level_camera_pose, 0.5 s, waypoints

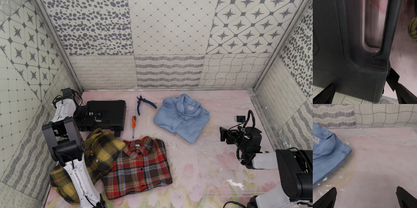R 370 809 502, -9 43 90, 100 6 7, 94. L -399 826 558, -2 97 24, 4 24 -97, 93. Camera 893, -1 77 64, 100 1 0
R592702375491543590600506507094 L400707390498597524504524403093

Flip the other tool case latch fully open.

L403715386503597524504524403094
